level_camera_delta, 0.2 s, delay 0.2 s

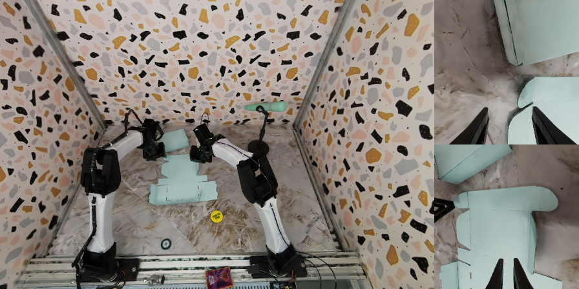R -99 780 583, -46 85 27, 89 44 12, 11. L -282 820 624, 13 96 23, 97 -18 18, 47. Camera 858, 1 75 66, 100 -1 0

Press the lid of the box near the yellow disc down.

R464531510499502496489 L511487507504505494499
